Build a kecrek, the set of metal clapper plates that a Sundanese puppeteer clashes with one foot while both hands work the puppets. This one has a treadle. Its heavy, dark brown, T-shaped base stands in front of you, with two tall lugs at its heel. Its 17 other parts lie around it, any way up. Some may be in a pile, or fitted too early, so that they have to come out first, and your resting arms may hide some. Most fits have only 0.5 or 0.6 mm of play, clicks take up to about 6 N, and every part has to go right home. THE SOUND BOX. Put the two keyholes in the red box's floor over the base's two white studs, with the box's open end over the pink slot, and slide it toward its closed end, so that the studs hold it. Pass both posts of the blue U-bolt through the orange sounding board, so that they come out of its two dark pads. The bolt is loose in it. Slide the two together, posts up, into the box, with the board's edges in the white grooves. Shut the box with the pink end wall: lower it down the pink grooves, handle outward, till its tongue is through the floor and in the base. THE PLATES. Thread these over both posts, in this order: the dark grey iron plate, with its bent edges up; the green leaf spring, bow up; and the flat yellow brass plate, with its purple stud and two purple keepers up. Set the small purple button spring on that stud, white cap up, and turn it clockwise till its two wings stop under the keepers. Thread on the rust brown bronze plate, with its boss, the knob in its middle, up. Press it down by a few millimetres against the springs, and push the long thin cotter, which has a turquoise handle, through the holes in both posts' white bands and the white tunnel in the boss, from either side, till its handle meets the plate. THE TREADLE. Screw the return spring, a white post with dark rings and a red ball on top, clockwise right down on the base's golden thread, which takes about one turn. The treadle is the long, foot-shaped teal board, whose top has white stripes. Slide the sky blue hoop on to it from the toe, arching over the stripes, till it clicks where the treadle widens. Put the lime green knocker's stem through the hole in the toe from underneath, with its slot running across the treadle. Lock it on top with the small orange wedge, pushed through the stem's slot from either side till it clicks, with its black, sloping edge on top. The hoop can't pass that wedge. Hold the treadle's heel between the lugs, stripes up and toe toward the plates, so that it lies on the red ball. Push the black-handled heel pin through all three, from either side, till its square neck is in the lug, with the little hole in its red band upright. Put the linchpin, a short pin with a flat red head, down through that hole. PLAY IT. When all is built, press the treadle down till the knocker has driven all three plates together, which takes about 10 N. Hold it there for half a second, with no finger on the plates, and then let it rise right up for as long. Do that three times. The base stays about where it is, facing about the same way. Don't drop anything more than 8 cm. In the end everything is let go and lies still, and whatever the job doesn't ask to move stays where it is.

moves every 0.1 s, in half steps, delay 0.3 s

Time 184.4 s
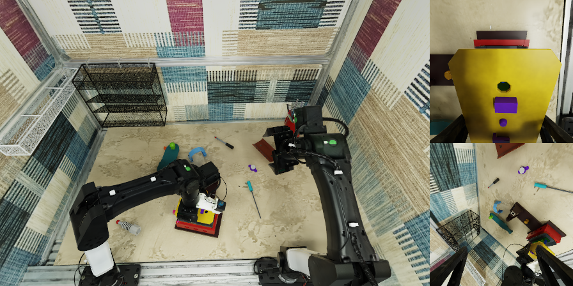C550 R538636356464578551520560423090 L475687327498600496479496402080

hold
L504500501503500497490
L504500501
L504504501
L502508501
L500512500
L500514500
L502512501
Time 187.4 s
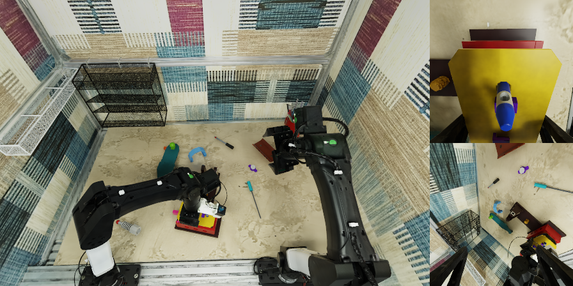C550 R538636356464578551520560423090 L475697328499600497479497402080

L500504500
L500504500
L500504500
hold
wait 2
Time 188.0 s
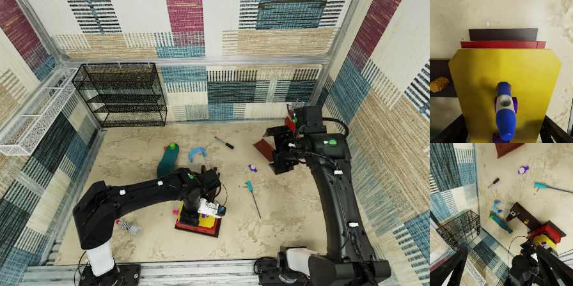C550 R538636356464578551520560423090 L475697328498600497479497402080

hold
R498512514499488489500 L500500500500500500514
R498524527499476479500 L500500500500500500508
R499530536502468470500 L500470500500500500507
R502522535506464468500 L500442497
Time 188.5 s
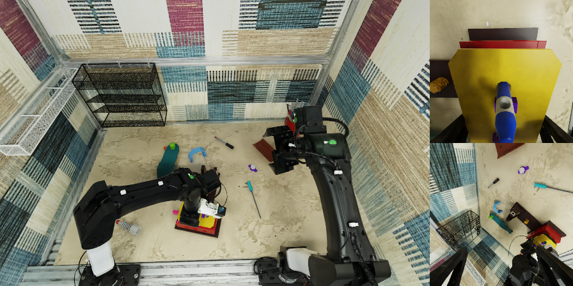C550 R538636356464578551520560422090 L475698328498600497478497402080

R499504526512468473500 L500430497
R498502527513464472460 L498444499
R498508530510460469460 L491466495
R499518538510454466477 L490478494
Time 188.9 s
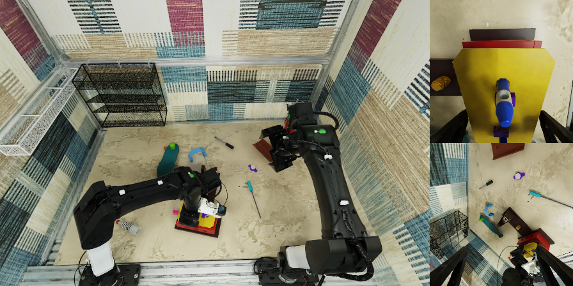C550 R538644361467584543536553423090 L476694328498600497478497403088

R499526538508452465500 L494478498
R499528536507450467500 L497478500
R497524534508450465500 L499480502
R497522534508450468500 L500482503
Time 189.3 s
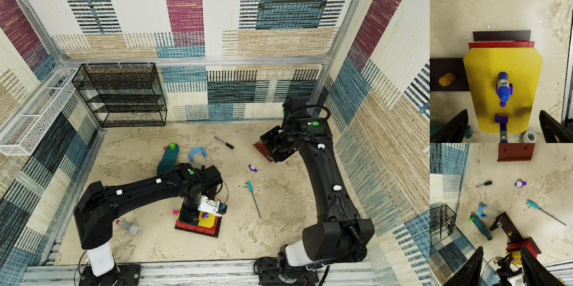C550 R539648366470587538555548432048 L475691327497600497477496403088

R497526531507448467500 L500486503
R499528533506448468500 L502494501
R497530534504448470500
R497532531503446471500
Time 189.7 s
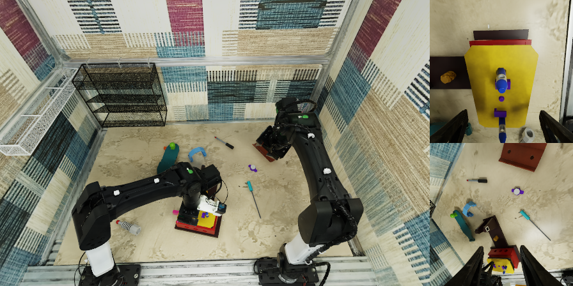C550 R539655372475592532576539447048 L475689327497600497477496403088

R497532529502446473500
R497534526502446473500
R497534526501446474500
R497536526501444474500
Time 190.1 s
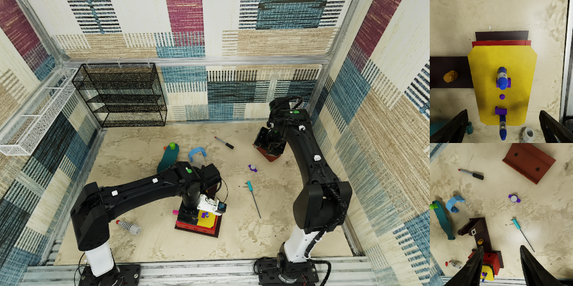C550 R540662376480594526589529464048 L475689327498600497477497403088

R497536526499444476500
R496540523498444477500
R495540522498444477500
R493540520497444479500
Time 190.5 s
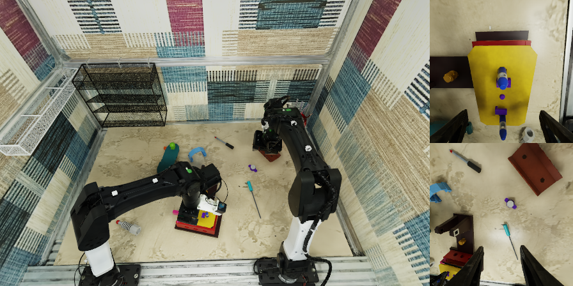C550 R540671381486597519598516490048 L475689327498600497478497403088

R493540520495442481500
R493542520495442481500
R496544517494442482500
R494546516493442484500
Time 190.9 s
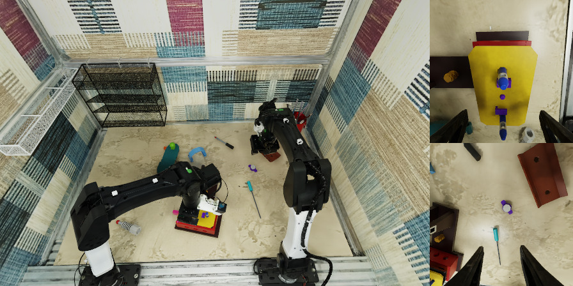C550 R541679384491599513599507515048 L475689328498600498478497403088

R494544516493442484500
R493552515492442485500
R493556512490446487500
R494540510493458489500
